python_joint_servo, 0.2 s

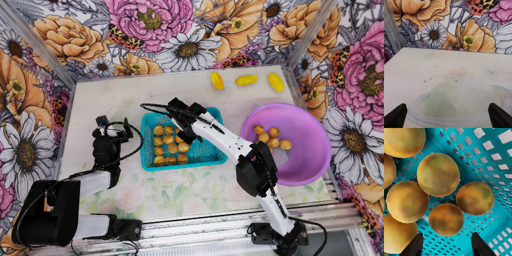R joints 44 136 120 -68 7 -7, 368 22 57, 18 -1 -98, 76 -63 14, 56. L joints 0 90 20 56 -13 -4, 392 339 116, 95 22 -23, 23 -97 1, 93. Camera 45 4 822, 42 2 -91, 2 -100 -1
right.servo_j([0.771, 2.367, 2.102, -1.181, 0.124, -0.129])
right.gripper.move(0.056)
left.servo_j([0.003, 1.571, 0.352, 0.981, -0.234, -0.069])
left.gripper.move(0.093)

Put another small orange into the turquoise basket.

right.servo_j([0.705, 2.162, 2.119, -1.360, 0.101, -0.183])
